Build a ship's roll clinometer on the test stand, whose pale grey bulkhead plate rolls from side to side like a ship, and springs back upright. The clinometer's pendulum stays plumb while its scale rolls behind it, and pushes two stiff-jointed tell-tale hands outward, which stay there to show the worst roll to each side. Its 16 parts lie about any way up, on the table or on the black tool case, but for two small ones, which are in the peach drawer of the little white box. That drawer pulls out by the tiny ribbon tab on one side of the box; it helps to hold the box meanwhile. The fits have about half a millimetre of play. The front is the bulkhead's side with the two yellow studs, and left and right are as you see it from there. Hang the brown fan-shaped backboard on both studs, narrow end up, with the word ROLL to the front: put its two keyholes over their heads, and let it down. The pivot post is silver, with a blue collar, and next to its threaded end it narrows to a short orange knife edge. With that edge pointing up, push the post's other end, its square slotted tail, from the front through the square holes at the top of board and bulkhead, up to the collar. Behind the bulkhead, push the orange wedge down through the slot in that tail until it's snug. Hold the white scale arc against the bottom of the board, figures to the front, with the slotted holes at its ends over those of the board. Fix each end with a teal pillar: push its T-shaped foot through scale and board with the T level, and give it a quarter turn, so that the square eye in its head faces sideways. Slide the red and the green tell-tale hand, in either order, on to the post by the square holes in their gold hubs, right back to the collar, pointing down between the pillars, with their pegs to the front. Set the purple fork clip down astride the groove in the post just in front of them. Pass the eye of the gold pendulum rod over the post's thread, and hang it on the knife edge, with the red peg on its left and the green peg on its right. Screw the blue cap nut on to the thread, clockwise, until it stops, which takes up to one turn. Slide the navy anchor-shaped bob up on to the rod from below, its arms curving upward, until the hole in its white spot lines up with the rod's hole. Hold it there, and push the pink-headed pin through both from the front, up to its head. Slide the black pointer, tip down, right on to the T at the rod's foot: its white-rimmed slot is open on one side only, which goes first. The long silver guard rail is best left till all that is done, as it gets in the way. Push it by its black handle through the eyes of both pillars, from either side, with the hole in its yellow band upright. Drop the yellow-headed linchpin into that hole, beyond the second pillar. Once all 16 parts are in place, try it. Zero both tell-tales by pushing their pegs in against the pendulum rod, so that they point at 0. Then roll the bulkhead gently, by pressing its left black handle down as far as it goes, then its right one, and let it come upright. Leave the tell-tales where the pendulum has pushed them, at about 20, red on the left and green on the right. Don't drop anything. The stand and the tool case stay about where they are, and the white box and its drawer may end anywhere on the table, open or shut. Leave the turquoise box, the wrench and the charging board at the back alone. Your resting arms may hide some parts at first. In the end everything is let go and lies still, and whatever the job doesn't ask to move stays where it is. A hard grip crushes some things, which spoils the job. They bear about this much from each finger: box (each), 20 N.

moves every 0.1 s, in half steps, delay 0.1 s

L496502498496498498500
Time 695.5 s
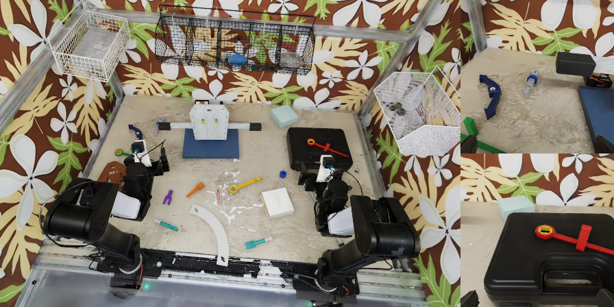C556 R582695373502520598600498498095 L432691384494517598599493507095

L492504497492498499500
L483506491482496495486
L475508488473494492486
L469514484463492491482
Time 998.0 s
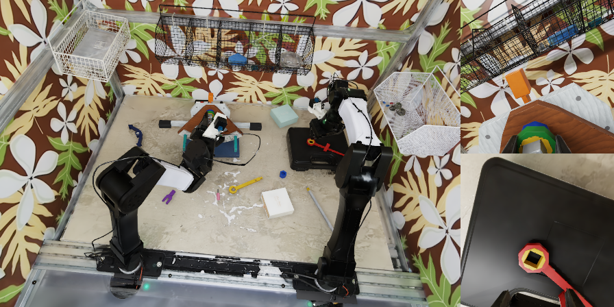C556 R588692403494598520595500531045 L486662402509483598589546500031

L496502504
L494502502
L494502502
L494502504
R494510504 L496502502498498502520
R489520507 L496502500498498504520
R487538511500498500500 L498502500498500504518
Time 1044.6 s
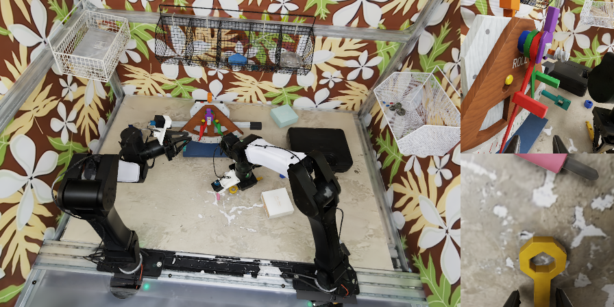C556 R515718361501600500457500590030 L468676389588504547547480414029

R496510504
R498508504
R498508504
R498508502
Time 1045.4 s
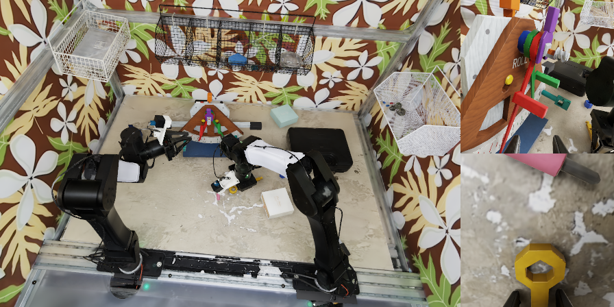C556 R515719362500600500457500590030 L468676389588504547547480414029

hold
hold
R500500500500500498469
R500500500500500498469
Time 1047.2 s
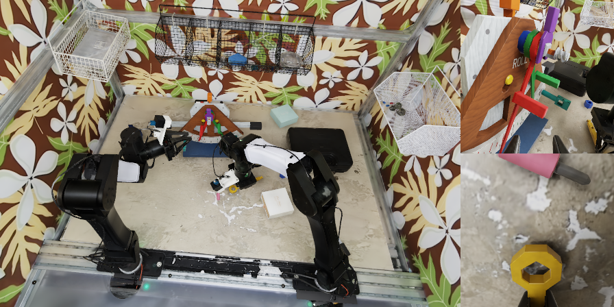C556 R514717362498600501460498592012 L468676389588504547547480414029

R470424527529540542490
R464426531530542546490
R461432533532542548490
R459432535532542550490
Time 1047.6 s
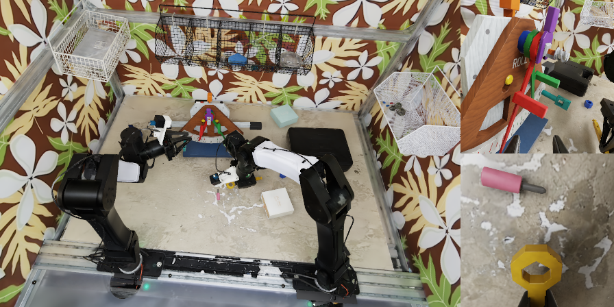C556 R511711362484598512477484596012 L468676389588504547547480414029

R457428540534542549490
R453422542534544551490
R454418546536544553490
R453416544536544553490
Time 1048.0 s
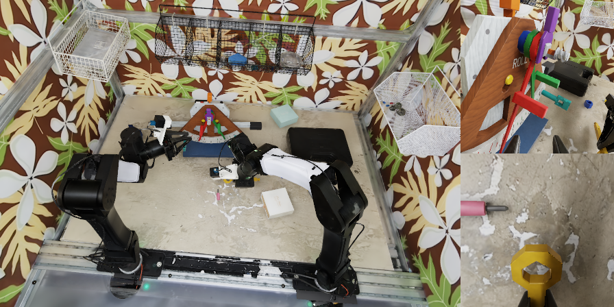C556 R509708365472592527500472596012 L468676389588504547547480414029

R453412544538542553490
R456408546538544553490
R458404548540544553490
R460402549540546553490
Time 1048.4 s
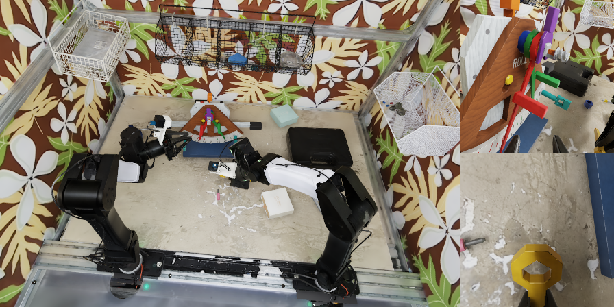C556 R504705368463583542521464591012 L468676389588504548547480414029

R462398549541546555490
R464396549541546557490
R466392549543548557490
R468388547543548559490
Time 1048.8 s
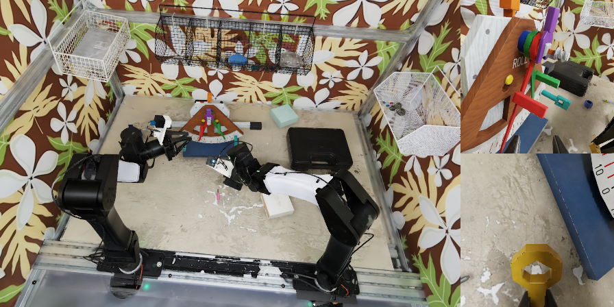C556 R500701371460571558543459580012 L468676389588504548547480414029

R468384545543548559490
R471386544543548561490
R475390544541548561490
R479398542539548559490
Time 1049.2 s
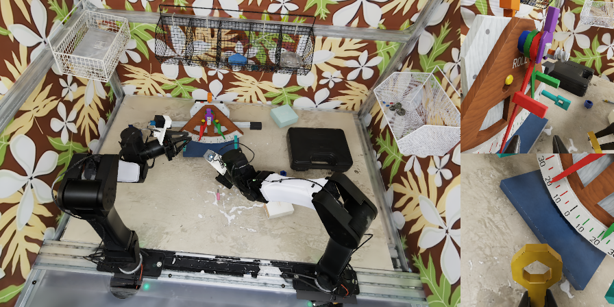C556 R495693374460554575564458564012 L468676389588504548547480414029

R483410539537548557490
R485414535537548557490
R487408535537548559490
R487400535539548561490
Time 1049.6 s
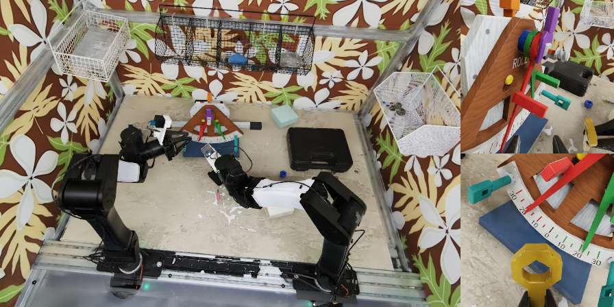C556 R491691377468539586580462547012 L468676389588504548547480414029

R487388535539550563490
R487382535542550567490
R488384531542548567490
R492392529539548565490
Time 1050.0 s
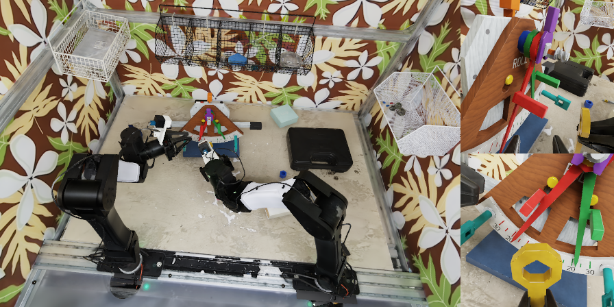C556 R487685381480522595593473526012 L468676389588504548547480414029

R498400526537546563490
R506408528531538556490
R514418525526530546490
R520428522519522539490
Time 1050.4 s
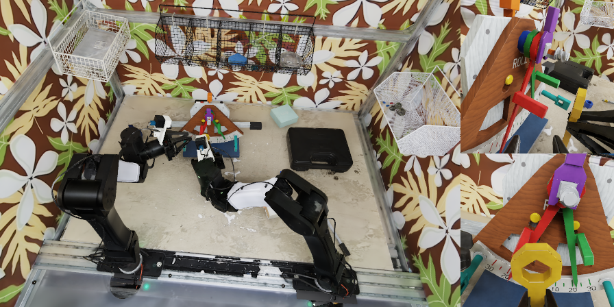C556 R484679386493508599599486509012 L468676389588504548547480414029

R518436521517516533490
R513444515514512529490
R513450517512510525490
R514454521512510523490
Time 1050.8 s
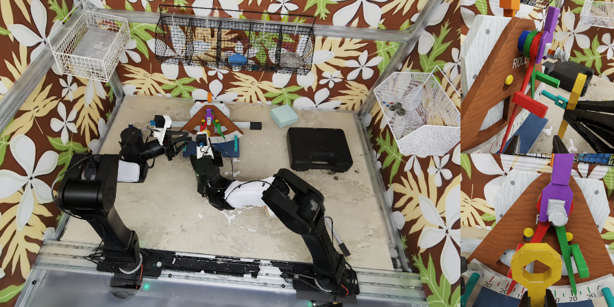C556 R484677387495505600599490505012 L468676389588504548547480414029

R514452521512508523490
R513454517512508523490
R513454511512508521490
R509454507512506521490
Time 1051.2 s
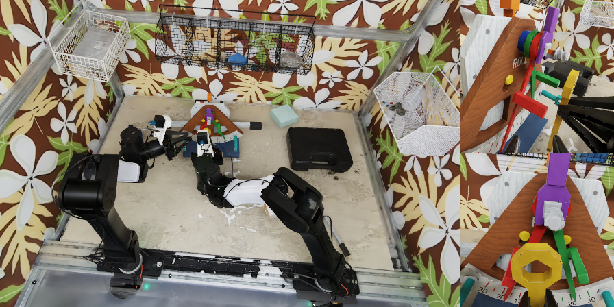C556 R484677389497505600599490504012 L468676389588504548547480414029

R509452507512506521490
R511452507512506521490
R510452505512506521490
R510456505510506519490
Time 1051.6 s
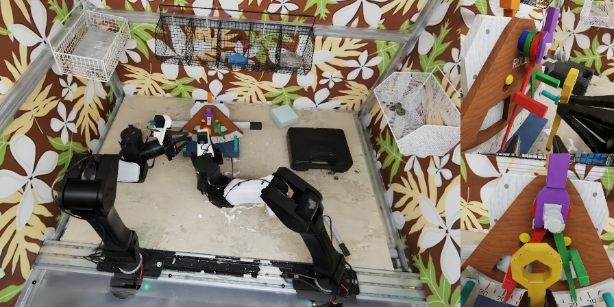C556 R484676389497503600600493503012 L468676389588504548547480414029

R508466503507504515490
R506474502505502512490
R504482500502502506490
R502486500
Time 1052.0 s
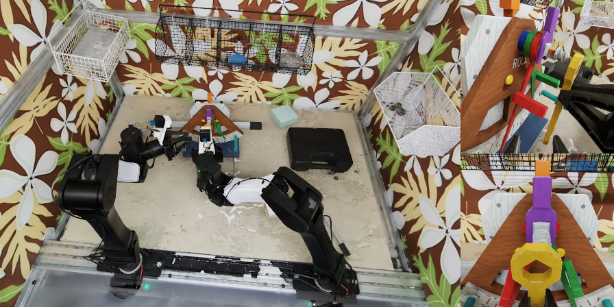C556 R485673390499501600600499501012 L468676389588504548547480414029

R502488498
R500490498
R500492498
R500492498
R500492498
R500494498
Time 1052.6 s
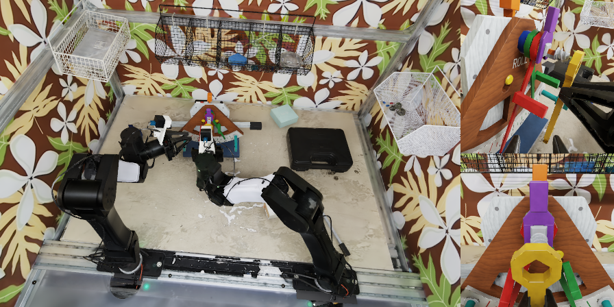C556 R485672390500500600600500500012 L468676389588504548547480414029

hold
hold
R498504500
R500504500
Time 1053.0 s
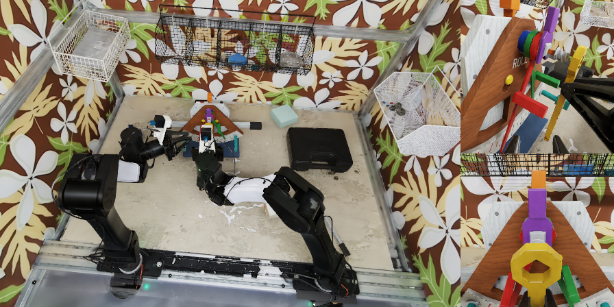C556 R486671390500500600600500500012 L468676389588504548547480414029

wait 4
R500500502
R500500504
R500498506
R500498506
R503496508
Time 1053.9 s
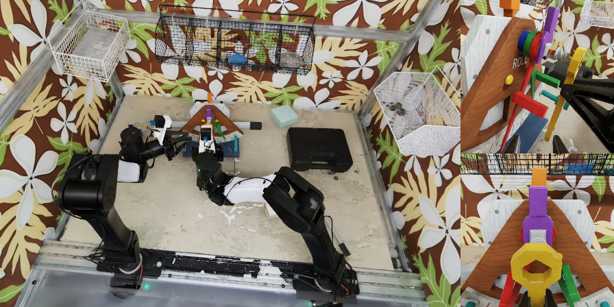C556 R486672390500501600600499500012 L468676389588504548547480414029

R503496508
R500496506
R500496504
R498496504
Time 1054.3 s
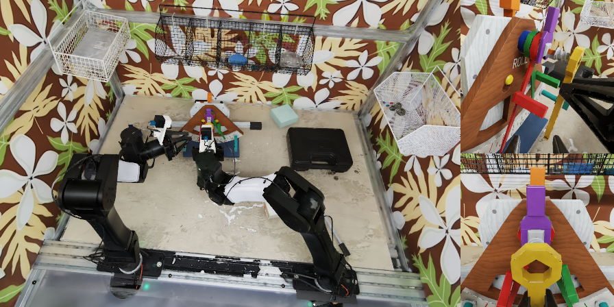C556 R486672390500501600600499500012 L468676389588504548547480414029

R498496504
hold
hold
hold
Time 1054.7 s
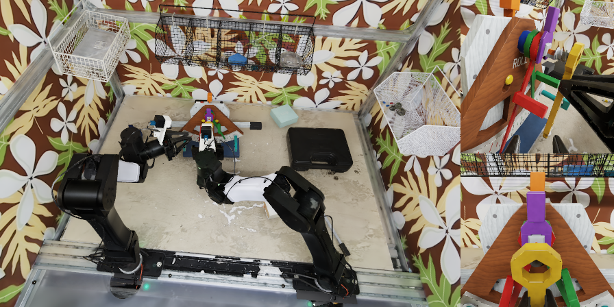C556 R486671391500500600600499500012 L468676389588504548547480414029

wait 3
R500502502
R500502506
R501502508
R501504510
R499506510
R499508510
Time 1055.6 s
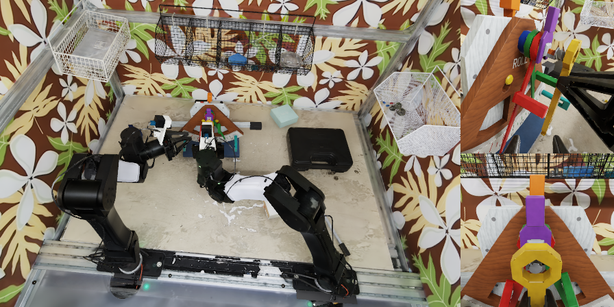C556 R486670392500500600600500500012 L468676389588504548547480414029

R499508508
R499508508
R499508508
R499506508
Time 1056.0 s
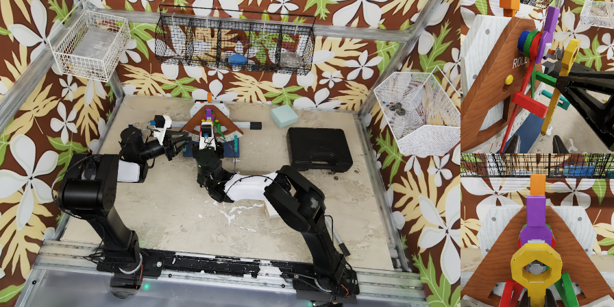C556 R486670392500500600600499500012 L468676389588504548547480414029

R499508508
R501506508
R501506508
R501506508
R501506508
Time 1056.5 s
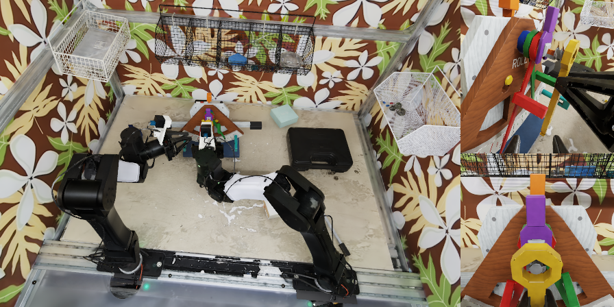C556 R485670392500501600600499500012 L468676389588504548547480414029

R502506506
R502506506
R502506506
R502506506
R502504506
R502504506
R502506504
R502506504
R502508502
R504508500
R504508500
R504508500
R504508500
R504508500
R504508500
R504508500
R504508500
R504508500
R504508500
R504508500
R504508500
R504508500
R504508500
R504508500
R504508500
R504508498
R504508498
R504508498
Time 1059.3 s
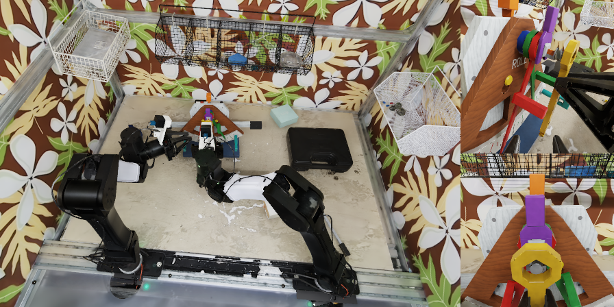C556 R485670392500500600600500500012 L468676389588504548547480414029

R504508498
R504508498
R504508498
R502508498
R502506498
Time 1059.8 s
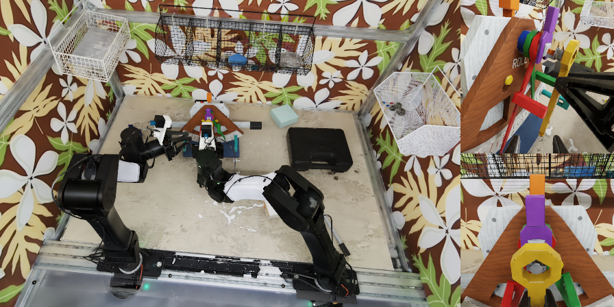C556 R486670392499499600600501501012 L468676389588504548547480414029

R502508498
R502506498
R500506498
R500506498
R496504496
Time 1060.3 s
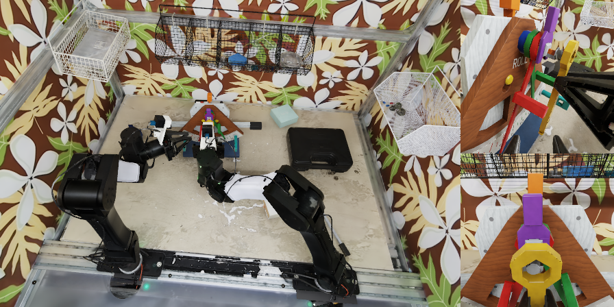C556 R486671393500499600600500500012 L468676389588504548547480414029

R496504494
R496504494
R496502494
R496502494
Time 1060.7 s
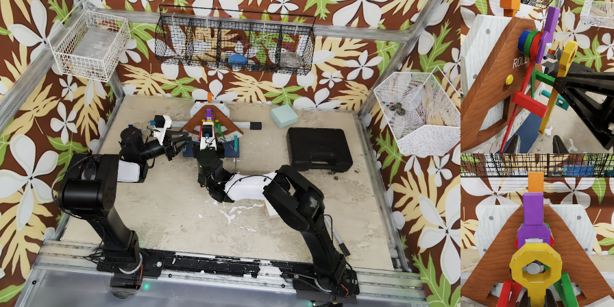C556 R486671393500500600600500500012 L468676389588504548547480414029

R496502500
R498502504
R499502508
R497502508
R495502510
R495502514
R495502514
R495502512
R497500512
R497500510
